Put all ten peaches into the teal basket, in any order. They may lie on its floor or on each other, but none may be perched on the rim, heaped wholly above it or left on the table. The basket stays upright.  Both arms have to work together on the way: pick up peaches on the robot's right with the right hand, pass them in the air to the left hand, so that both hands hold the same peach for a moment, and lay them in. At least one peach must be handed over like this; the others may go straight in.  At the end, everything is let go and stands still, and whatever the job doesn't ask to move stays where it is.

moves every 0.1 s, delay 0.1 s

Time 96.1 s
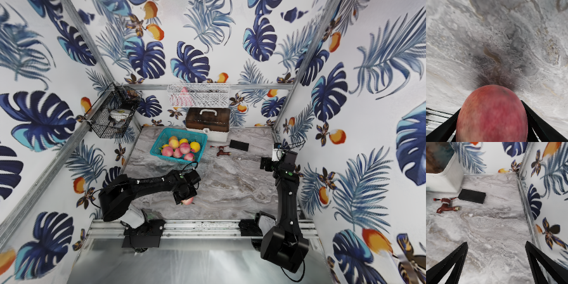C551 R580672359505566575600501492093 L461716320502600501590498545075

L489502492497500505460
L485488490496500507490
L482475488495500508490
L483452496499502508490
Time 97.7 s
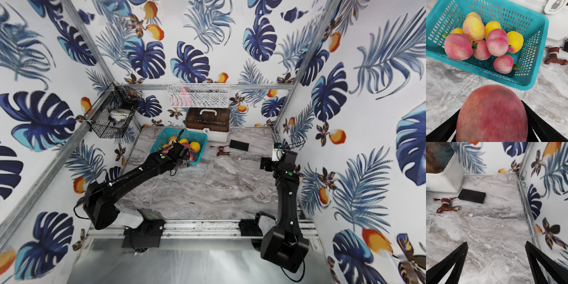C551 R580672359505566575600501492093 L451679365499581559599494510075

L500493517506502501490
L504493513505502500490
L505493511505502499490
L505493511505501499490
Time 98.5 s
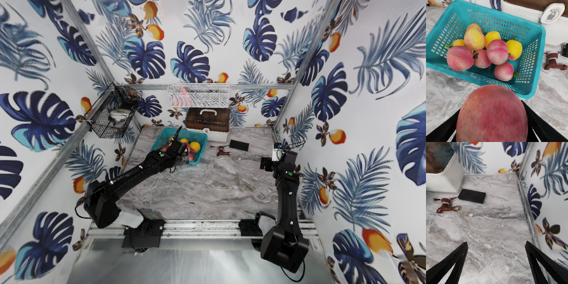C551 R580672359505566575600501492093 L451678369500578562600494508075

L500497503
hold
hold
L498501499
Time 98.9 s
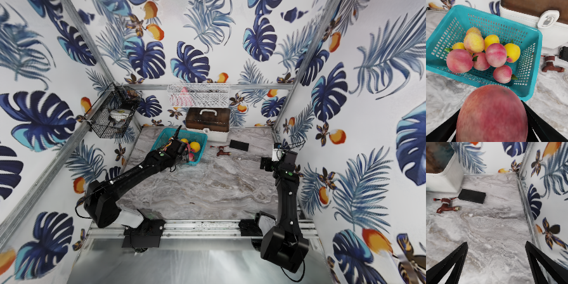C551 R580672359505566575600501492093 L451677369500577563599493508075

L499501499
L499501499
L499501499
L499501499
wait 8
L495502513499505503490
L490503527498509506490
L479506548496512512490
L475506561494516515490
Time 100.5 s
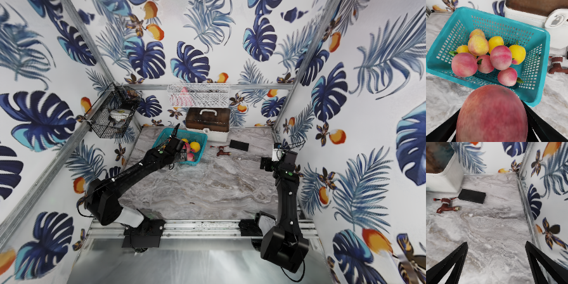C551 R580672359505566575600501492093 L446678374496579562600499508075

L472506568493517517490
L471506568491518519490
L471507566490518519490
L472508565489518519490
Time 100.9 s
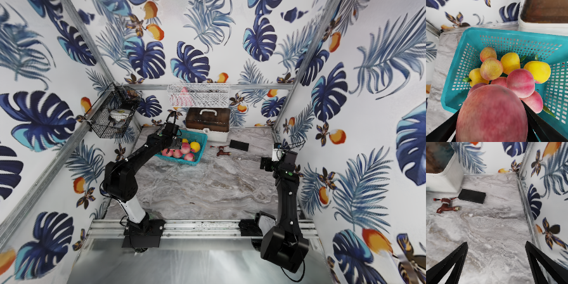C551 R580672359505566575600501492093 L434680398488581557599516499075

L472513567491516517490
L472518569493514515490
L478529557497510509490
L483539544499507504490
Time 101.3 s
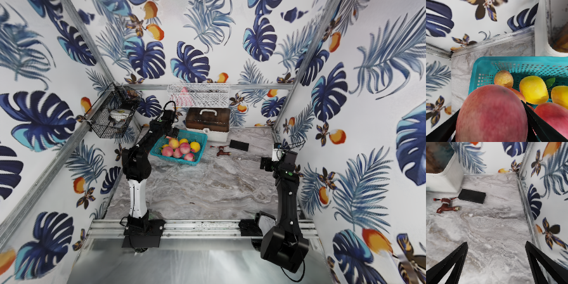C551 R580672359505566575600501492093 L423682424480581555594531488075

L491539523498504501490
L498530517500503499490
L504516513502503498490
L506508509502503497490
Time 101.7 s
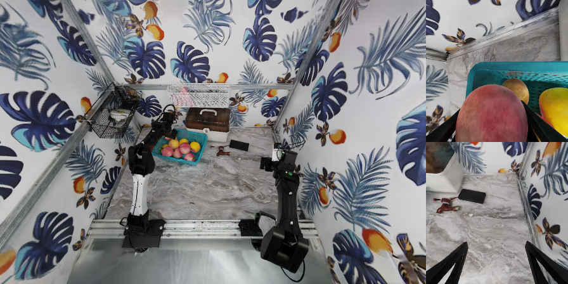C551 R580672359505566575600501492093 L417695430477583551593535485075

L506506506501503497514
L505508503500503498513
L506506500499502498512
L506504497498502498500
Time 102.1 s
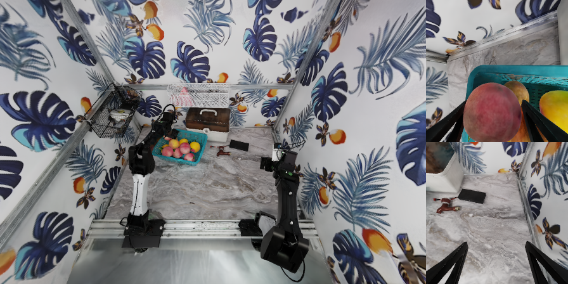C551 R580672359505566575600501492093 L417695431478582553593535485086

L511490494499502497500
L517475490501502495500
L526462473505504489500
L532449457509505483500
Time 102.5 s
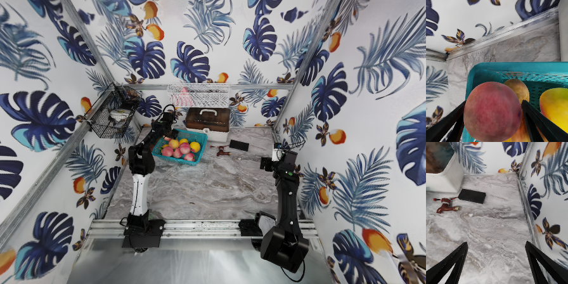C551 R580672359505566575600501492093 L417695429478583551593534484086

L536448436511506479500
L538450431512507476500
L535465427511507476505
L532477427508506476505
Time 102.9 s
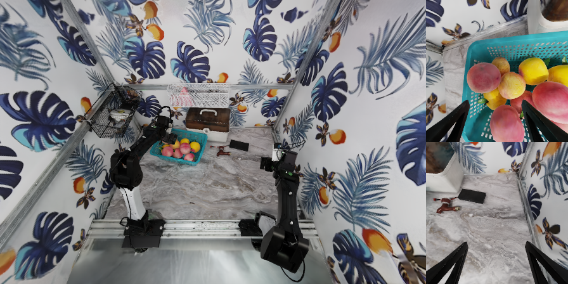C551 R580672359505566575600501492093 L423682407492583555596521482087

L529484427506505478500
L528484428505505479500
L525484443505505484500
L521486456505504489500
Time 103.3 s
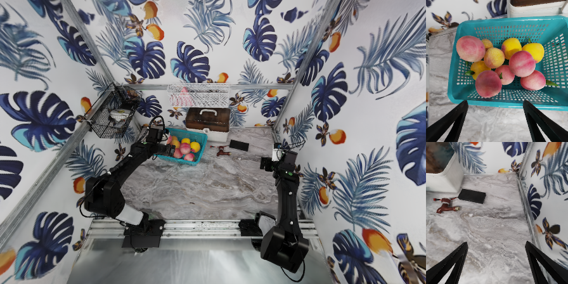C551 R580672359505566575600501492093 L428678382507581559598506479091

L516492477503503493500
L512501488500502495500
L508503495499502496500
L507504496499502496500
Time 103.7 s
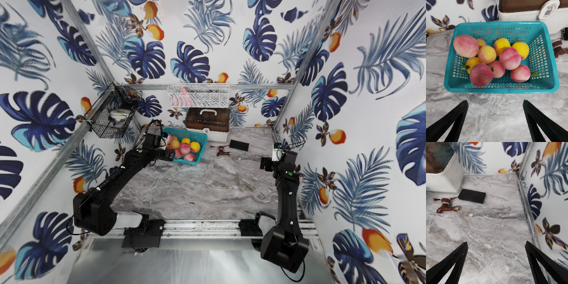C551 R580672359505566575600501492093 L432674374512578562597503478091

L507504496499502496500
L508504496499502496500
L507502497500502497500
L505499499
